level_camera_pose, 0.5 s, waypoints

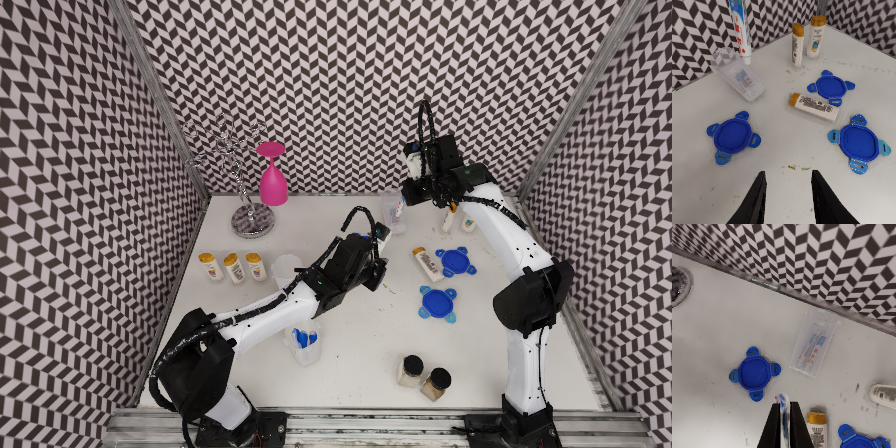R 179 636 627, -32 74 59, 90 6 42, 4. L 95 693 452, 55 52 65, 76 0 -65, 33. Camera 887, -1 78 63, 100 2 0
R545659407468574559590506542004 L524673363555552565576500435033

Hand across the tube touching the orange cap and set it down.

R547660411477573565594500534002 L524673363556552565576500435034
